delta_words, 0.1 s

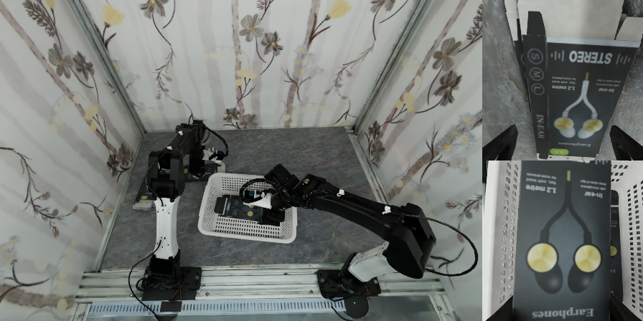R 63 749 346, -49 87 7, 12 -1 99, 70. L -207 843 618, -3 100 3, 11 4 -99, 94. Camera 883, -1 79 61, 100 2 0

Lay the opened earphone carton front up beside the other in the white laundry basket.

R right 1 down 11 tipnear 1 tipright 2 close 10 L right 1 down 4 near 5 tipnear 1 tipright 1 open 1
